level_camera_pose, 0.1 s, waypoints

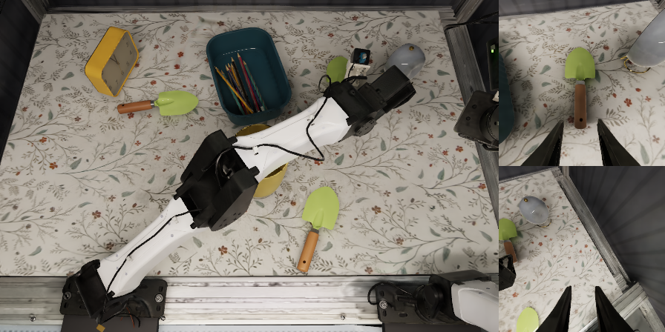R 385 493 265, 39 82 41, 85 -15 -51, 33. L 207 662 414, 11 75 65, 98 1 -17, 48. Camera 726, -1 93 37, 100 1 0
R596623316539582541585485449033 L552666354511575565598501483048

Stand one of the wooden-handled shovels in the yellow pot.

R596623316539583541585485450034 L552672356510575565599500484048
